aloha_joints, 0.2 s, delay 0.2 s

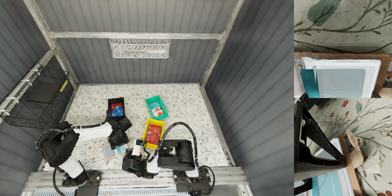R joints 84 112 35 36 44 78, 148 66 22, 74 48 -47, 7 -75 -65, 0. L joints -45 96 51 -44 1 -70, 185 112 20, 0 -2 -100, 41 -91 2, 66. Camera -131 -49 871, 64 -2 -77, -2 -100 0
[-0.791, 1.670, 0.886, -0.761, 0.020, -1.227, 0.68, 1.468, 1.953, 0.617, 0.637, 0.762, 1.360, 0.00]

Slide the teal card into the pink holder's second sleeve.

[-0.789, 1.673, 0.890, -0.759, 0.022, -1.225, 0.60, 1.466, 1.946, 0.619, 0.604, 0.750, 1.358, 0.00]
